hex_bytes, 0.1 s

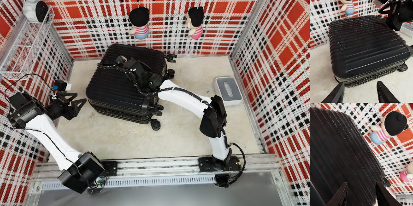R -87 639 576, -17 40 90, 63 -66 41, 45. L -315 613 380, 50 43 76, 84 0 -55, 47. Camera 930, 0 86 50, 100 1 0

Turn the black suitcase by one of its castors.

7A687284782F7BE7D36E6800800800800800800776
